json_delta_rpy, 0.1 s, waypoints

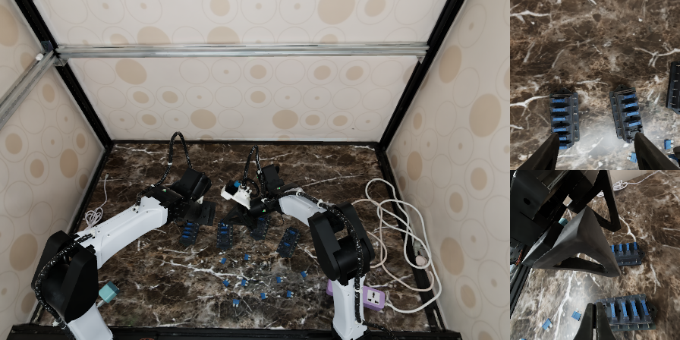R 344 6 120, -12 88 -45, 94 -5 -35, 4. L 368 88 118, 40 -13 -91, -20 -98 5, 70. Camera -100 -74 929, 62 -1 -79, -2 -100 -1

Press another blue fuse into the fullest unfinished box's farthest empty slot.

{"right": {"position": {"x": -16.7, "y": -12.0, "z": -19.2}, "rotation": {"roll": -5.9, "pitch": -7.0, "yaw": 1.8}, "grip": 0.00}, "left": {"position": {"x": 19.2, "y": 8.7, "z": -29.3}, "rotation": {"roll": -5.5, "pitch": 17.6, "yaw": 2.5}}}
